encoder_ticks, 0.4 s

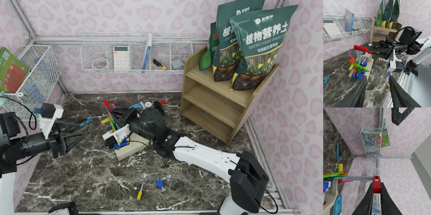R joints 53 91 72 20 -6 -90, 298 124 350, 51 86 -1, 1 1 100, 15. L joints 15 55 83 -73 61 30, 196 206 388, 55 -76 -34, -75 -63 19, 45. Camera -122 -55 879, 64 0 -77, -1 -100 -1
2656,3088,2865,2271,1977,1019,15,2220,2668,2991,1212,2742,2395,45

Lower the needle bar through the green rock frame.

2655,3088,2865,2274,1976,1019,0,2237,2642,2956,1184,2749,2443,45
